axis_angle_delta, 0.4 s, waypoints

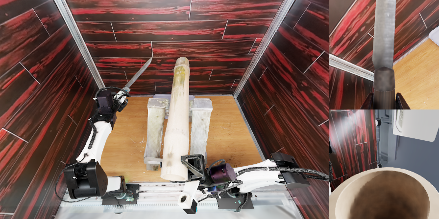R 14 35 455, 9 70 70, -3 -70 71, 82. L 443 320 314, 94 0 -34, -24 -72 -65, 24. Camera -118 58 878, 63 0 -78, -1 -100 -1

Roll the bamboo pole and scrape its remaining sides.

right position: -0.5 0.0 0.0; rotation: -0.14 -0.95 -0.27 3.2; gripper: 9.0
left position: -6.5 -0.4 -9.9; rotation: -0.68 0.59 0.43 25.8; gripper: 0.0
